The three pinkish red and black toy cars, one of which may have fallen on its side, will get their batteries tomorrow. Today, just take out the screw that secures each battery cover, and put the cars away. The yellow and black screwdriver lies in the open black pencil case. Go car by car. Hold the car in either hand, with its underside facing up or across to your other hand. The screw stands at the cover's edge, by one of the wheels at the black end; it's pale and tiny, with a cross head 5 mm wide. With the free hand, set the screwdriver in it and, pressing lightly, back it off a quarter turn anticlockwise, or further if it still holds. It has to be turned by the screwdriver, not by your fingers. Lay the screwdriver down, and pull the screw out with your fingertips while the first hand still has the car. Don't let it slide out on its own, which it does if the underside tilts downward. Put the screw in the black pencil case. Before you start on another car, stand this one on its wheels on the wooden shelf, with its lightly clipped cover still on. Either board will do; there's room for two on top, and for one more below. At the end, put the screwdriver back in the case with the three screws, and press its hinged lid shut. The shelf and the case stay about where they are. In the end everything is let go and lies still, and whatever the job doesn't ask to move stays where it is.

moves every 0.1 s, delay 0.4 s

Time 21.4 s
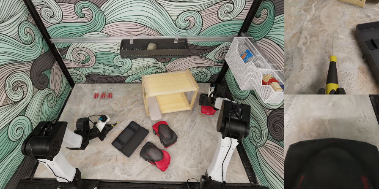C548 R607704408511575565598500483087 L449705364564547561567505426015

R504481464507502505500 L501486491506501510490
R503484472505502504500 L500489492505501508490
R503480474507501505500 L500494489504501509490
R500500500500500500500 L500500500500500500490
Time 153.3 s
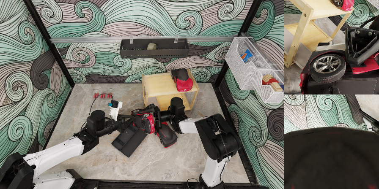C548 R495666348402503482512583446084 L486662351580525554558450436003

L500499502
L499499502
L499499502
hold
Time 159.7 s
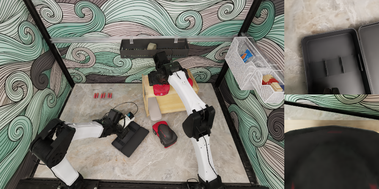C548 R521655410492580560599499515084 L474711358542583538567500426003

R499497500 L501498502
R500498500 L501498502
R499498500 L501498502
R499498500 L501498502
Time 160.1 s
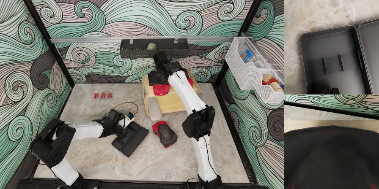C548 R521655410492580560599499515084 L474711358541583537567499426003

R500498500
R499498500
R499498500
R499498500
R500498500
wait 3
R500499500500500500514 L500500500500500500514
R500499500500500500511 L500500500500500500513
R500500500500500500510 L500500500500500500510
R501507498
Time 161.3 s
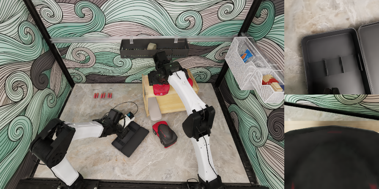C548 R521655410492580560599499515084 L474711358541583537567500426003

R501514498495500498500
R501518498494500498500
R501512494495500498500 L500494500
R501506491495500498500 L500488500
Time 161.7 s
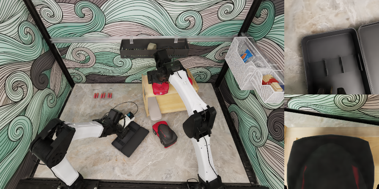C548 R521650410490576564599500515094 L474711358541583537567500426015

R502497486495500498500 L500475500
R503487481496500499500 L499462499
R503481478497500499500 L495464502503501497500
R504484475496500498500 L489474504504502495500
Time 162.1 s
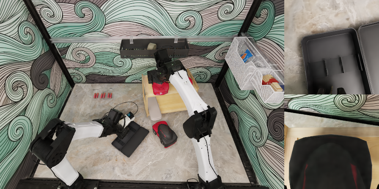C548 R521650409491577563599500515094 L474710358541583537567499426015

R506485469495500498500 L485489503503504495500
R507484465496500498500 L482496503502504495500
R509488457496500499500 L486497501503505494521
R510487452 L490495501504506493521
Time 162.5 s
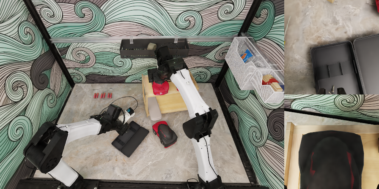C548 R522643404490577563599500515094 L475700361544580540567501425015

R508486454 L493493502505506493512
R503492461506499502500 L493493504506506493500
R499504464508497503500 L493494505506506492500
R498511472508496503500 L494495503505505493500
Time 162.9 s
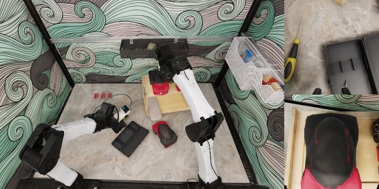C548 R523640394491580559599499516094 L469700363547579540566499425030

R497513482511495505500 L494496503505505493500
R497517489514495506500 L495498502505505493500
R498525488513494505500 L494500502504505494500
R497526489514492505500 L493503503504505494500
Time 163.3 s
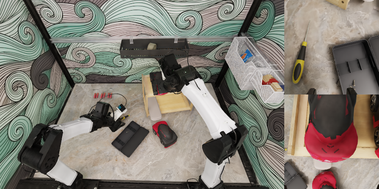C548 R526640377490580559598498518094 L466698366552574542564499423035

R496523491515491506500 L494506503503505494500
R496524491515491506500 L495509503503505494500
R495524491515490507500 L495510502503505493500
R495524491515490507500 L495509502504506493500
